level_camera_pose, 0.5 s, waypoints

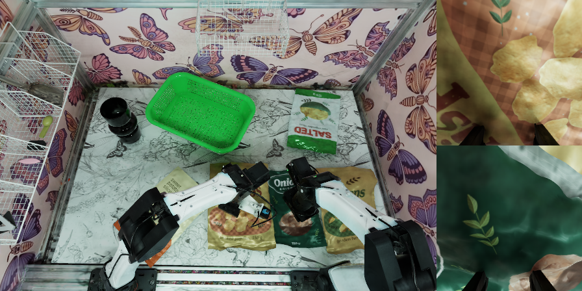R 251 873 199, 0 100 -2, 45 -2 -89, 43. L 47 862 218, 1 100 3, -45 3 -89, 43. Camera 897, 0 89 45, 100 0 0
R563718300500600498545498411043 L512716304501600503455503411043

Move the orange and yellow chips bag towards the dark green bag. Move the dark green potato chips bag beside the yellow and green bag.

R563718300500600498546498411042 L511719303499600499454499411041
